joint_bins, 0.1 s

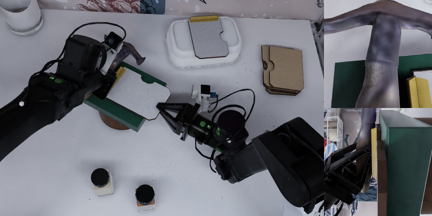R joints 27 115 34 80 -33 89, 349 -21 126, 49 87 -1, -1 -1 -100, 5. L joints -23 99 70 -15 -5 14, 442 129 146, 68 -20 -70, -49 -84 -24, 31. Camera -12 4 833, 45 -3 -89, 1 -100 4

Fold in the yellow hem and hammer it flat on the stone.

128 128 128 128 128 128 0 126 128 128 128 127 128 2
